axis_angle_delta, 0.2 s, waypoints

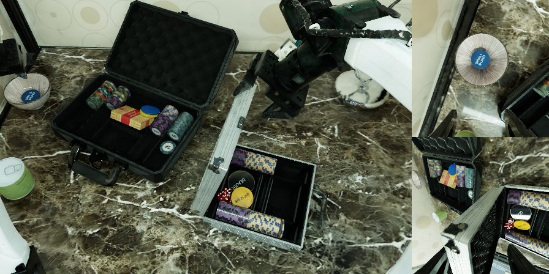R 334 -70 227, 15 54 -83, -26 -79 -56, 69. L 455 473 160, 31 12 -94, 35 -94 -1, 58. Camera -130 0 719, 61 3 -79, 4 -100 0

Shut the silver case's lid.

right position: -1.1 -4.0 -2.0; rotation: 0.84 -0.45 0.30 6.5; gripper: 7.0
left position: -3.0 -1.0 3.5; rotation: 0.43 -0.90 0.00 3.4; gripper: 5.8
